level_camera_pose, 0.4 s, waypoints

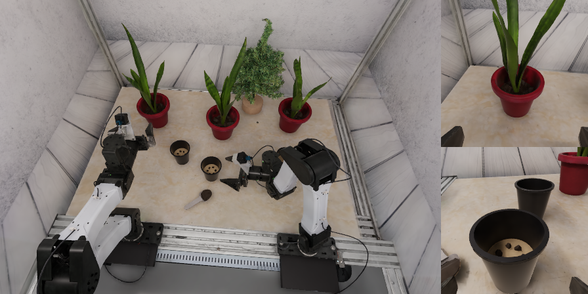R 34 810 422, -96 19 22, 22 2 97, 95. L -291 658 513, 0 17 98, 100 -4 1, 95. Camera 881, 1 84 55, 100 -1 0
R509703356404519522522502597095 L427665378500517598600496501095

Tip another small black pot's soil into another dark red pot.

R495708358405519523524502597096 L427664378
